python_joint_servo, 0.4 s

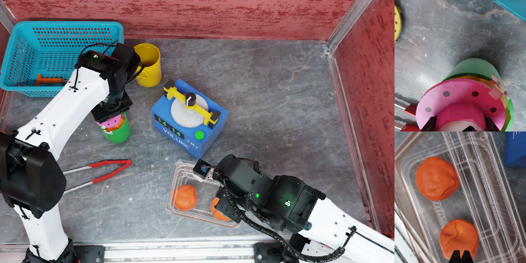R joints 56 65 57 -59 0 -2, 145 -97 162, 23 31 -92, 85 -53 4, 0. L joints -22 115 103 -77 -16 -56, 376 204 126, 10 27 -96, 57 -81 -17, 36. Camera 13 2 851, 39 -6 -92, -2 -100 6
right.servo_j([0.972, 1.127, 0.999, -1.035, 0.007, -0.040])
right.gripper.move(0.000)
left.servo_j([-0.383, 2.015, 1.801, -1.347, -0.285, -0.980])
left.gripper.move(0.036)

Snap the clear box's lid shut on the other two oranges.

right.servo_j([0.779, 1.219, 0.968, -0.910, -0.087, -0.191])
left.gripper.move(0.033)
